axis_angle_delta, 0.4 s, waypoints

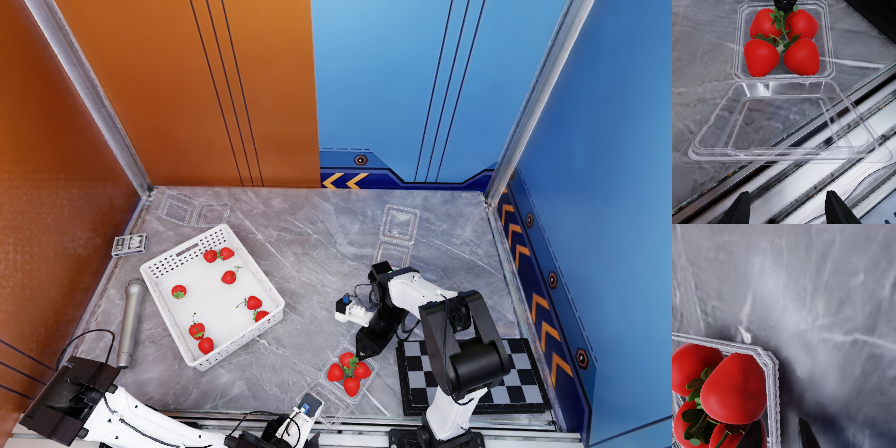R 195 -153 30, -30 39 -87, 74 -48 -47, 22. L 13 -34 85, 56 -36 -75, -55 -84 -1, 45. Camera -141 -108 920, 64 3 -77, 3 -100 -1

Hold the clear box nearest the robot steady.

right position: -0.1 0.0 0.0; rotation: -0.27 0.89 0.35 0.3; gripper: 0.2
left position: 0.0 0.0 -0.1; rotation: 0.01 0.30 0.95 0.4; gripper: 4.4
